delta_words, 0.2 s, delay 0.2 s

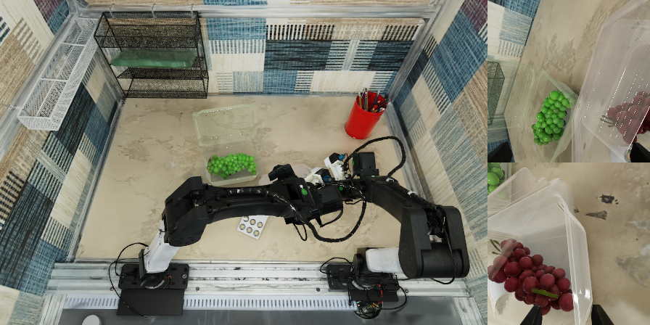R 227 863 440, -61 73 32, 79 59 16, 38. L 109 757 420, -9 59 80, 45 74 -50, 90. Camera 925, -1 84 54, 100 1 0

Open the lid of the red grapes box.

R left 3 down 4 away 3 tipaway 0
